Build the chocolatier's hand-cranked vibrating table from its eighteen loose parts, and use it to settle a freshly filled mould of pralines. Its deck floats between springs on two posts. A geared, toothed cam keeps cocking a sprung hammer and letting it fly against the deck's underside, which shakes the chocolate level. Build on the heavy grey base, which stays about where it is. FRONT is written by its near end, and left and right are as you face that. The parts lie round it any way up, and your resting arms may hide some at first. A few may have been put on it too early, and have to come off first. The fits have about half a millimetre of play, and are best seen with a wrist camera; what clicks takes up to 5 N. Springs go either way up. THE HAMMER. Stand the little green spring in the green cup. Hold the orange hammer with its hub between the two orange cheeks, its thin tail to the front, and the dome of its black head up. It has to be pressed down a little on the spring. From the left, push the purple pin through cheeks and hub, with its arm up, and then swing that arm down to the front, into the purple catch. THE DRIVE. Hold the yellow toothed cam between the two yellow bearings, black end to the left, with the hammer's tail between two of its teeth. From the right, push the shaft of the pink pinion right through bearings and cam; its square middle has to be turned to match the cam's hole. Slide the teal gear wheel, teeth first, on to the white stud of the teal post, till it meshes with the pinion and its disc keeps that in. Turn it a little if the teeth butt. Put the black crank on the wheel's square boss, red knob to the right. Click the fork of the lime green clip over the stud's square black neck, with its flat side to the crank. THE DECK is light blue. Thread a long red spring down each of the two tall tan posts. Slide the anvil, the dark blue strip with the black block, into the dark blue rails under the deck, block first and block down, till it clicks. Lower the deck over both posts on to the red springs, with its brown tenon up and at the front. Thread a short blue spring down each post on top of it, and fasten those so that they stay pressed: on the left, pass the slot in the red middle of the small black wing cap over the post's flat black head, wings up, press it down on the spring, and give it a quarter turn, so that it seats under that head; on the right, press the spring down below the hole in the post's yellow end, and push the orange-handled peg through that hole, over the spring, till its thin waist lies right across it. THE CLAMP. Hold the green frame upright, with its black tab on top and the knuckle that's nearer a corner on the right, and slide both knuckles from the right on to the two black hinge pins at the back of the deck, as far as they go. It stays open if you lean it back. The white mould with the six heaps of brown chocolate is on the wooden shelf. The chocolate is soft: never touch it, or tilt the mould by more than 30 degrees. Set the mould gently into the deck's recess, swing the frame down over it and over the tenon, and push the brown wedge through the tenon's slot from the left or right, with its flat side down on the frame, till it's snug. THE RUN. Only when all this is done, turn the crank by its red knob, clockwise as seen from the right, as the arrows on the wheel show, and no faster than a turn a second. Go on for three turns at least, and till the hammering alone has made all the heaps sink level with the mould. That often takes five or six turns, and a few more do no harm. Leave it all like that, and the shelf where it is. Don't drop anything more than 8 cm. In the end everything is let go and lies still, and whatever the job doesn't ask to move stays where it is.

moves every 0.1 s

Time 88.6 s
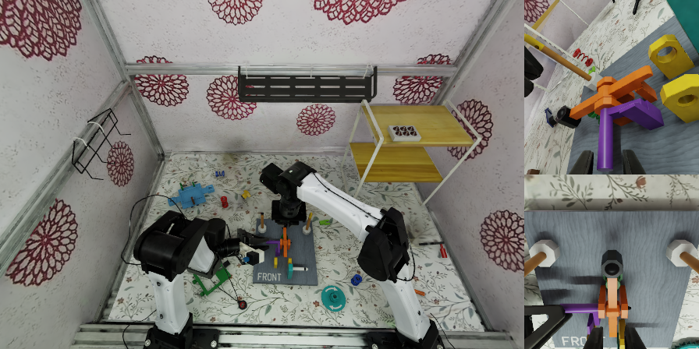C550 R520678348499600502600501495019 L506693339594526523498572430020

L476500494494497503500
L475498498491493505500
L476499498488490507500
L477500499483488509500
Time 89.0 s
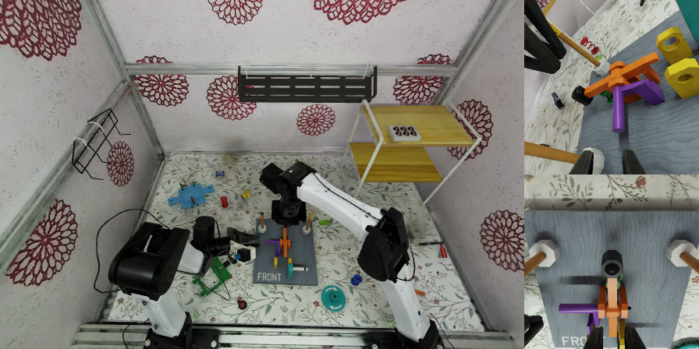C550 R520678348499600502600501495019 L497689340591530529501568427020

L476503501480485511500
L475507503477483512538
L476507507476481512538
L477507513475480512521
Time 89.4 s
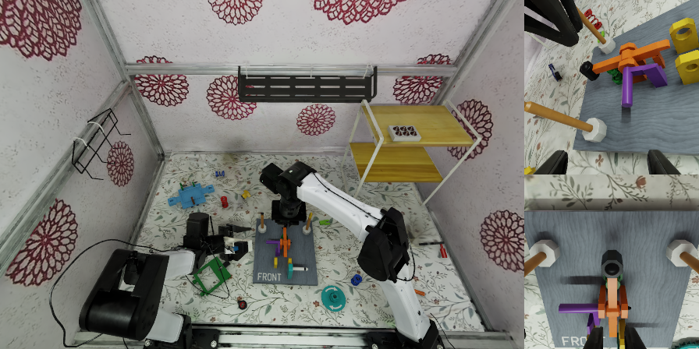C550 R520678348499600502600501495019 L491687340584541535505558419057

L478508517475480512500
L480509522475480512500
L482510525476480512500
L483510527476480512500
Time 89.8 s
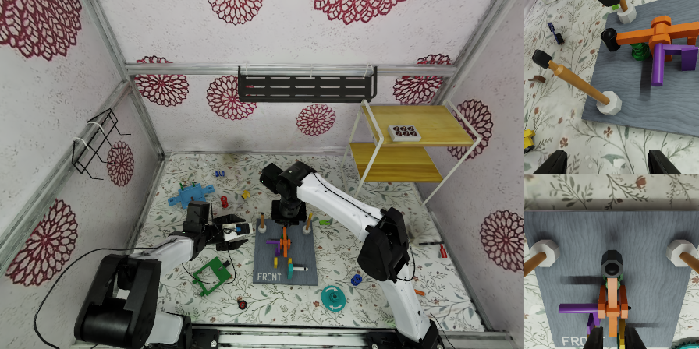C550 R520678348499600502600501495019 L486685348571558540515542411057

L483513528476480512500
L483515527475479512500
L484514526476480512500
L486514529476480512500
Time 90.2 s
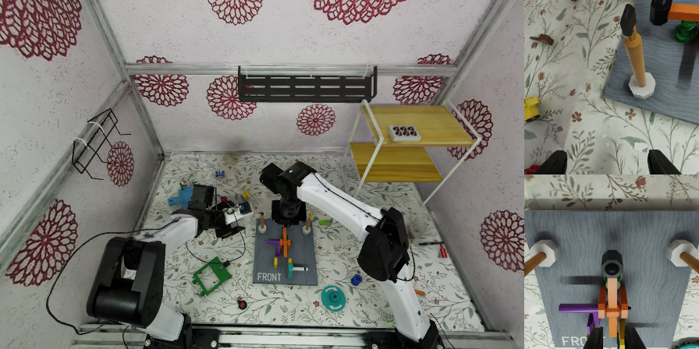C550 R520678348499600502600501495019 L482685359558572538528527408057

L487514532477480512500
L490517536477480512500
L492519537478481512500
L493518527482485510500
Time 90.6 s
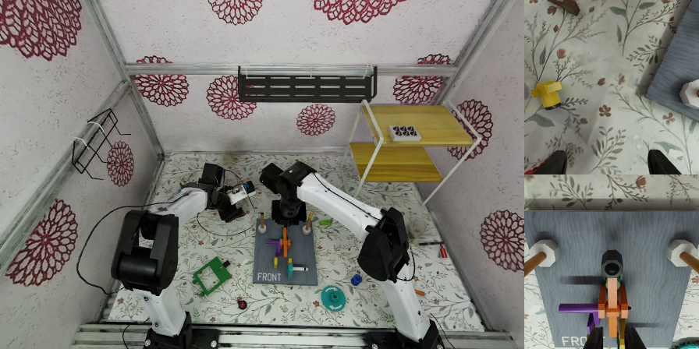C550 R520678348499600502600501495019 L481687372545583533541514410057

L494518526483486510500
L495518527482486510500
L497517529484487509500
L497517525485488508500
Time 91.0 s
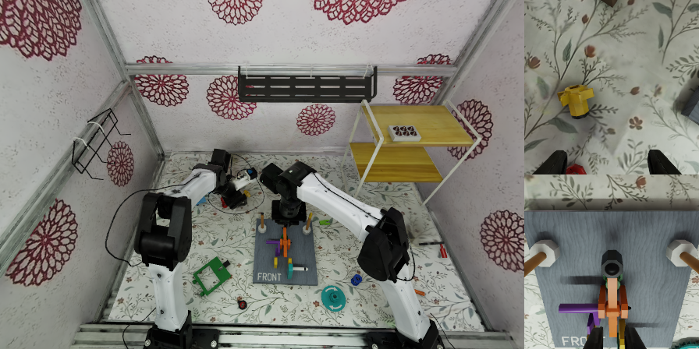C550 R520678348499600502600501495019 L481689384536589528550506414057

L496518516485489508500
L497516516487490507500
L498516512488492507500
L499515508491493505500
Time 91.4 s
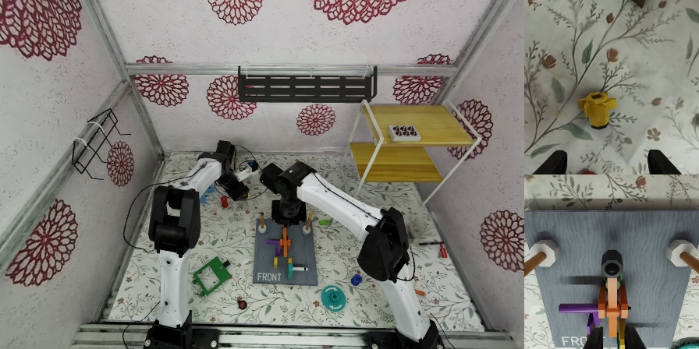C550 R520678348499600502600501495019 L481690390531592523557501418057

L500514505493495505500
L500513505495496504500
L501512508497497503500
L502512509497497503500
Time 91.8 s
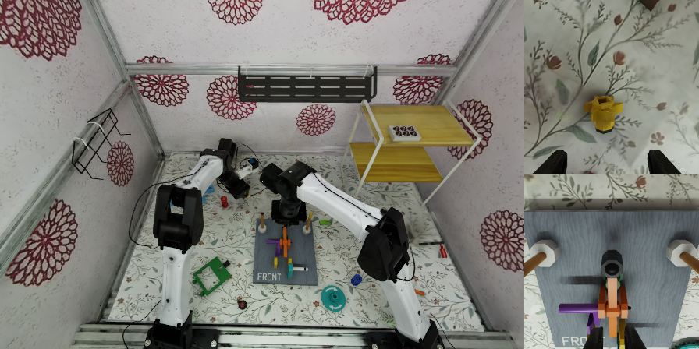C550 R520678348499600502600501495019 L481690392529593521559500419057

L502512509498497503500
L502512509498497503500
L501513505498498503500
L501513504497498503500
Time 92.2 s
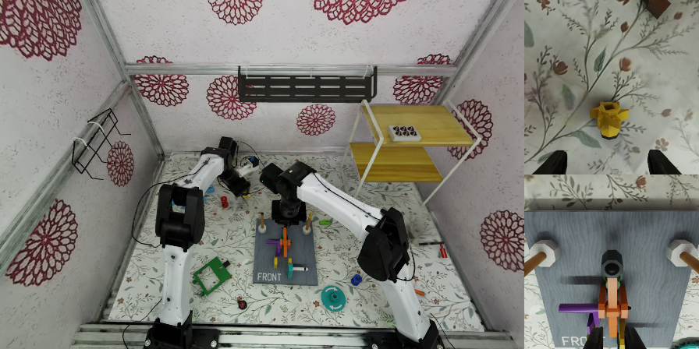C550 R520678348499600502600501495019 L481690394529593522560500420057

L501513503497499503500
L501513503497499503500
L501513502498499503500
L500513501498499503500
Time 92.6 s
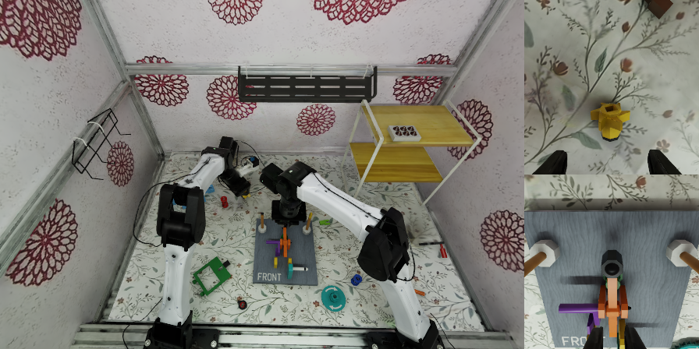C550 R520678348499600502600501495019 L482691394529593521560500420057

L500511501498499503500
L500507501
L500502501
hold
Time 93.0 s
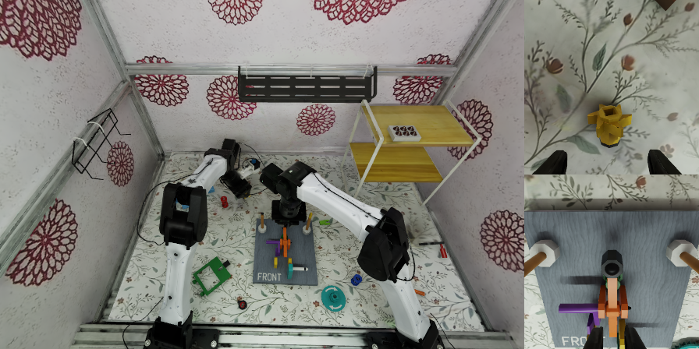C550 R520678348499600502600501495019 L482694394526594520561500420057

L499498501
hold
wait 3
L504505503
L508511507501500499500
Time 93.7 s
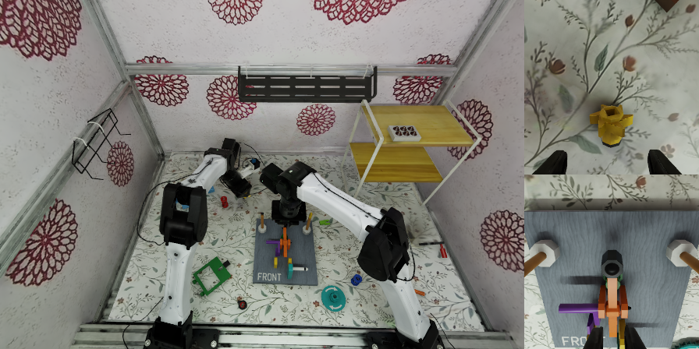C550 R520678348499600502600501495019 L482693395526594520561500421057

L508512507
L508516506
L507514506
L507513507
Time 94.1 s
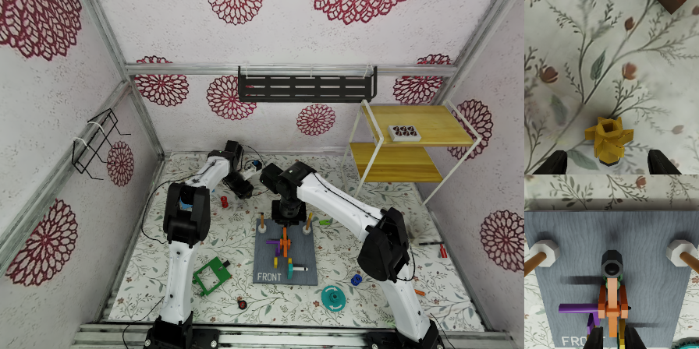C550 R520678348499600502600501495019 L484697396526594520561500421057

L506512507
L506511506
L505511504
L504511503501499500500
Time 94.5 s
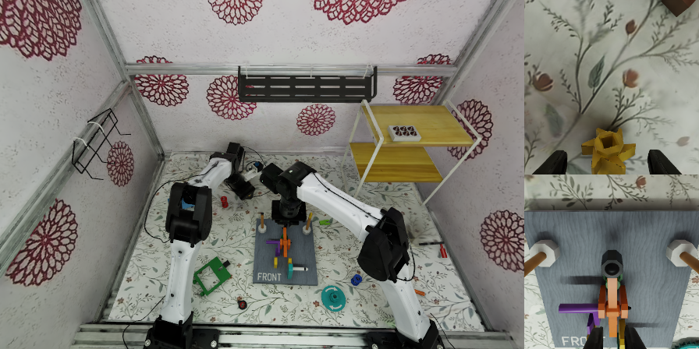C550 R520678348499600502600501495019 L485700396527594520561499421057

L504512502500499500500
L503512501
L502512500
L501509500
